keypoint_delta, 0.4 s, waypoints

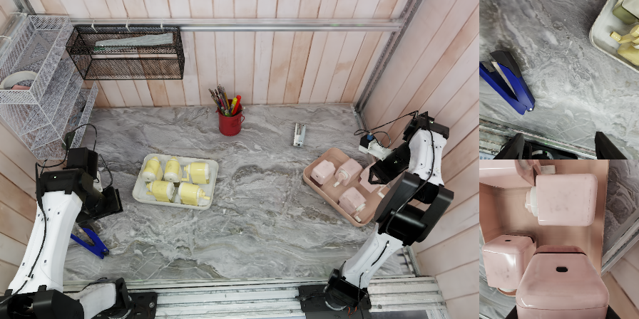R 444 799 468, -14 99 9, 80 6 60, 54. L -356 765 327, -6 98 17, 93 0 38, 66. Camera 932, 1 83 55, 100 -1 0

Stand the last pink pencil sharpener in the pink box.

R491507498543505533478496487 L500500500504500502495500498
